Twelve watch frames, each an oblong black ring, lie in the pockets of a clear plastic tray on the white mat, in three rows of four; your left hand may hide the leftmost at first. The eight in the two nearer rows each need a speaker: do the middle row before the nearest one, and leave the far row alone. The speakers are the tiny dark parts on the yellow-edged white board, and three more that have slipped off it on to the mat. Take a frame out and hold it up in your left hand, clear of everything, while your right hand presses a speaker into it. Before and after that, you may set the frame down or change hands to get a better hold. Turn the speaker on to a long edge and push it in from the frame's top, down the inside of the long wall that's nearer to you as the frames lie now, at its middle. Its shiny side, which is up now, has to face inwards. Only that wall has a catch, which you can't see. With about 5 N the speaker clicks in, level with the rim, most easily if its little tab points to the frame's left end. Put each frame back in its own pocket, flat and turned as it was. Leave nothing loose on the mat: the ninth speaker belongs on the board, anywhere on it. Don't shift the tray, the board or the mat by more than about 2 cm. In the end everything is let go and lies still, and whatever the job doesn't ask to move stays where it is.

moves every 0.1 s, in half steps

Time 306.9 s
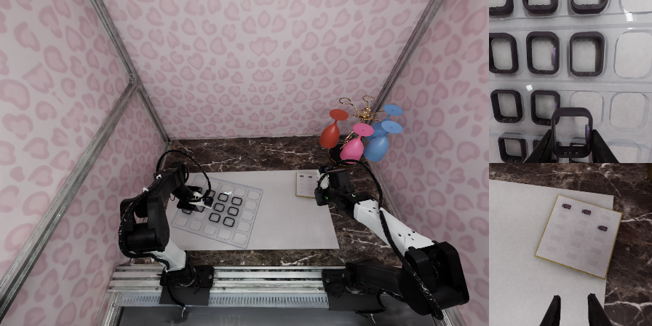C553 R572696358490581557598500518027 L441707349525597498471506405037

L503524487
L504522489
L502516489
L502510489
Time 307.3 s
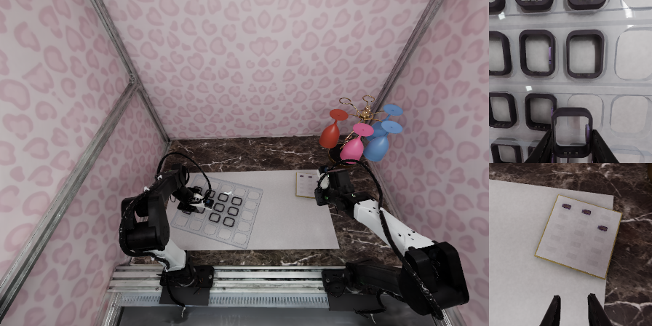C553 R572696358490581557598500518027 L441710348525597498471506405037

L502506489
L504506489
L503506487493500497490
L504506489
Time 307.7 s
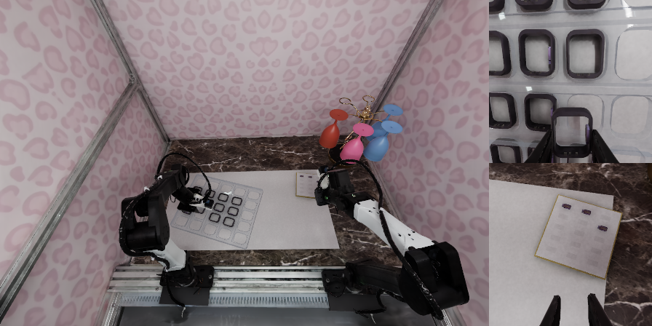C553 R572696358490581557598500518027 L441710348525597498471506405037

L502504491
L502502491
L503500493
L501500494
